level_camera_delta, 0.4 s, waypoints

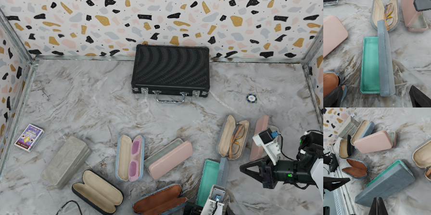R 235 786 247, -81 54 23, 56 60 57, 0. L 137 829 156, 25 61 75, 95 -1 -31, 91. Camera 933, 0 87 50, 100 0 0

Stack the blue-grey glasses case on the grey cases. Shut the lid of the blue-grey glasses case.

R500500500 L497503507506497502501
